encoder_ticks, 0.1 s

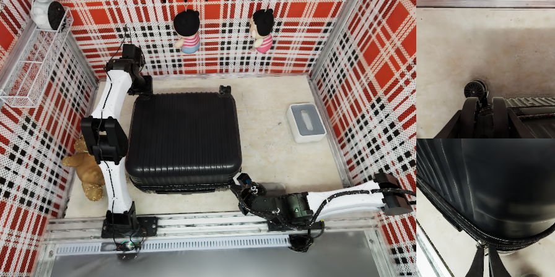R joints 91 37 8 -6 40 26, 104 -80 106, 63 64 -44, 69 -72 -5, 8. L joints -5 123 122 -64 -1 -5, 510 259 183, 42 -2 -91, -1 -100 2, 44. Camera -166 17 930, 50 -1 -86, -4 -100 -1
3087,2474,2144,1985,2506,2341,8,1990,3445,3436,1320,2042,1995,44

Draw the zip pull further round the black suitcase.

3147,2591,2167,2048,2647,2441,0,1990,3445,3436,1320,2042,1995,0
